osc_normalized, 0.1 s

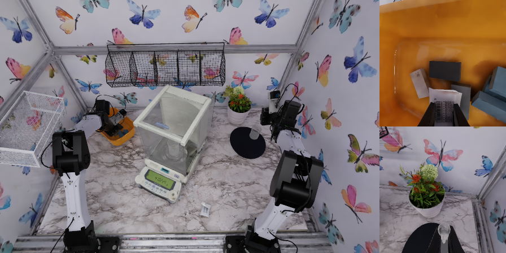R 514 -420 224, 91 9 -40, 11 -99 3, 11. L 561 351 34, 46 10 -88, -56 -74 -37, 22. Camera -122 -69 885, 63 0 -77, -1 -100 0

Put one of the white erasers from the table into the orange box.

[0.000, 0.000, 0.000, 0.000, 0.000, 0.000, 1.00, -0.004, 0.001, -0.003, -0.002, 0.001, -0.003, 0.75]
